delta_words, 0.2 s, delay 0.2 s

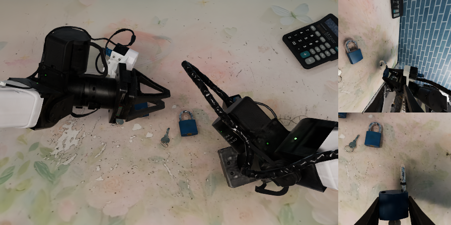R 122 649 320, -14 89 43, 95 0 31, 45. L -24 566 409, 94 32 9, 32 -95 4, 31. Camera 716, -1 83 56, 100 1 0

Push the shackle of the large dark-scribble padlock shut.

R left 25 up 27 away 15 tipaway 5 ccw 24 tipleft 6 close 45 L open 1
